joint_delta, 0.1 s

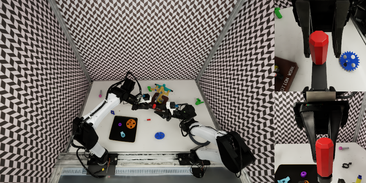R joints 21 73 24 58 -57 1, 240 -57 249, 21 97 9, 97 -22 11, 33. L joints -31 92 87 -54 49 60, 258 5 257, -11 -82 -56, -97 21 -12, 22. Camera -120 56 881, 63 1 -78, 0 -100 -2

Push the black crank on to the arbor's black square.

R519521519504525495499 L500500500500500500478
